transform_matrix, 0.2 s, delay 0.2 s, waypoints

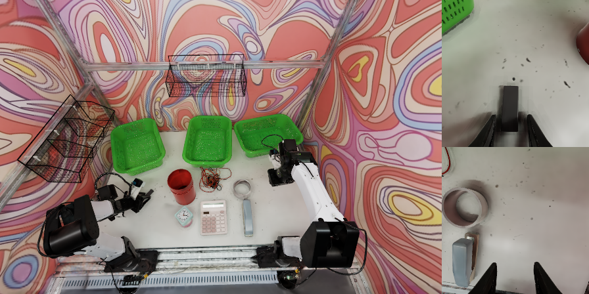R 266 -304 169, 24 5 -97, 17 -99 -1, 40. L 281 317 15, 61 -43 -67, -54 -84 5, 33. Camera -122 -65 881, 64 0 -77, -2 -100 -1
right matrix: 0.955 0.167 0.244 0.266 0.160 -0.986 0.049 -0.304 0.249 -0.008 -0.969 0.169; gripper: 0.040
left matrix: 0.586 -0.538 0.606 0.281 -0.328 -0.841 -0.430 0.317 0.741 0.053 -0.669 0.015; gripper: 0.033

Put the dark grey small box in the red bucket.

right matrix: 0.955 0.169 0.244 0.266 0.163 -0.986 0.045 -0.304 0.248 -0.003 -0.969 0.169
left matrix: 0.398 -0.578 0.713 0.279 -0.270 -0.816 -0.511 0.320 0.877 0.011 -0.480 0.020; gripper: 0.034
